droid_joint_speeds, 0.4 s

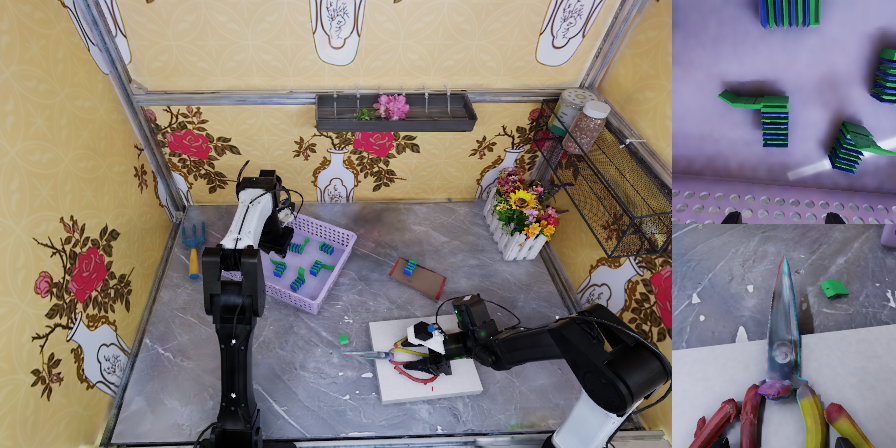R joints 29 101 31 20 -51 -42, 227 -38 40, 0 87 -50, 100 0 -1, 51. L joints 0 130 121 -76 2 18, 461 302 118, 8 -2 -100, -31 -95 -1, 41. Camera -147 113 910, 67 3 -74, 4 -100 0

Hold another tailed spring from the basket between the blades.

[0.00, 0.00, 0.00, 0.00, 0.00, 0.00, 0.44, 0.05, 0.03, -0.08, 0.08, 0.01, 0.04, 0.55]
